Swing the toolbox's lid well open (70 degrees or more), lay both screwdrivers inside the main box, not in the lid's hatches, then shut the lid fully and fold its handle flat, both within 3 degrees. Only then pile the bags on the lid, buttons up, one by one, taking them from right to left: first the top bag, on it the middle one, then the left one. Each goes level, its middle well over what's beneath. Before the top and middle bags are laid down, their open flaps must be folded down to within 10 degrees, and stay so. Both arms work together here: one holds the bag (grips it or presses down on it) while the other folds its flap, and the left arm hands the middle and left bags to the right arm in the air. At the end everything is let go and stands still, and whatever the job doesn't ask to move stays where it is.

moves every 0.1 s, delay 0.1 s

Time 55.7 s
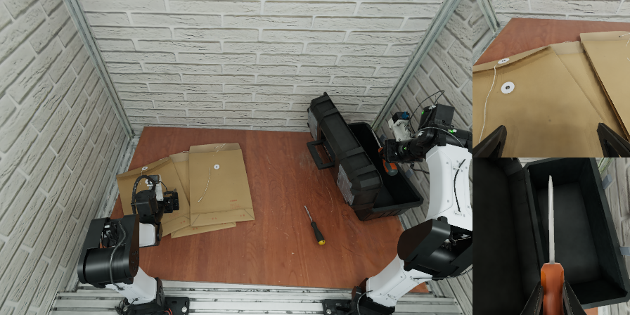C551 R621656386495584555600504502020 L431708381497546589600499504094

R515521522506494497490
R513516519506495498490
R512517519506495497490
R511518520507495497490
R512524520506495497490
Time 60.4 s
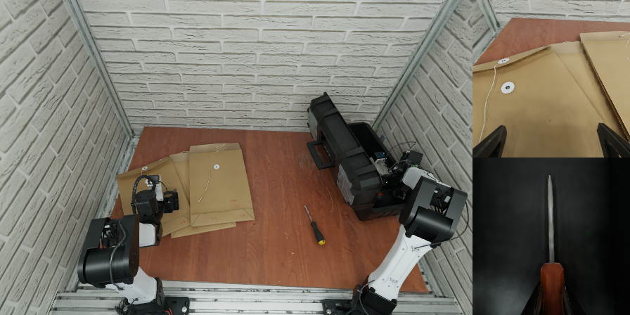C551 R640717398488587549598502520020 L431708381497546589600499504094

hold
R500500499500500500490
R500500499500500500489
R499500499500500500494
hold
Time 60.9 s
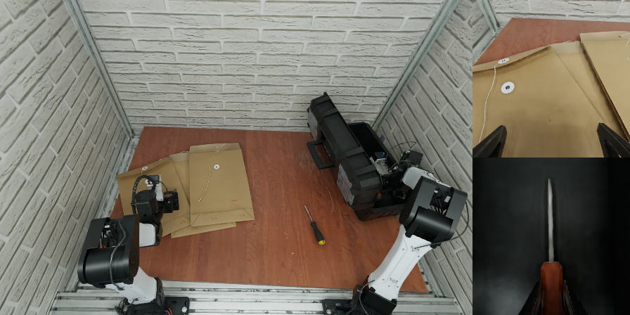C551 R640717399489586549598502520022 L431708381497546589600499504094

hold
hold
R499498497499500500516
R499495496499500500516
R500478490499500500509
R501462485
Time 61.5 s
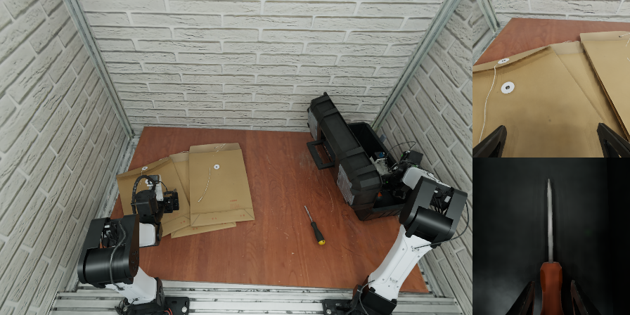C551 R640717398489587549598502520038 L431708381497546589600499504094

R503446480
R504434480
R496437474502499499510
R487447465500498500510
R482461457498498500505
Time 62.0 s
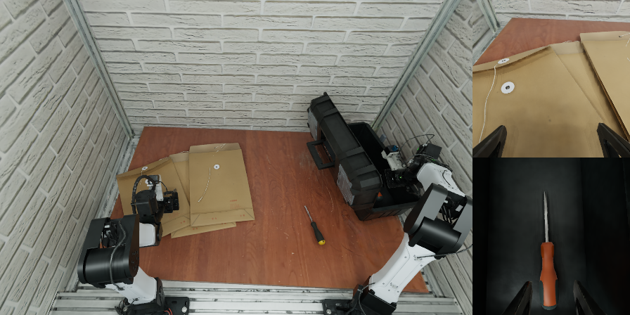C551 R643699393491586551598500517045 L431708381497546589600499504094

R482474451497499500500
R484481449496500500500
R488489462497500500500
R493488464498499497500
R496488461499499495500
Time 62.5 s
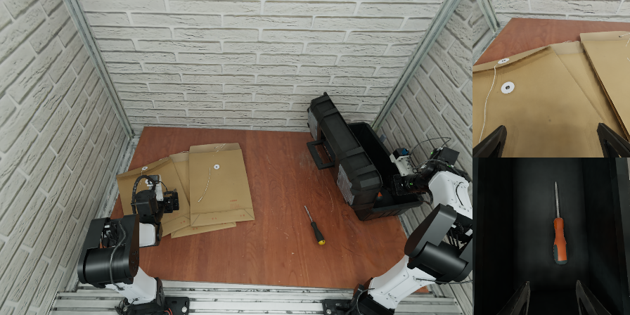C551 R639687378492585551599499516048 L431708381497546589600499504094

R497486453499500494500
R498486462499500494500
R498488463499500493500
R497494459498500492500
R497498450497500492500
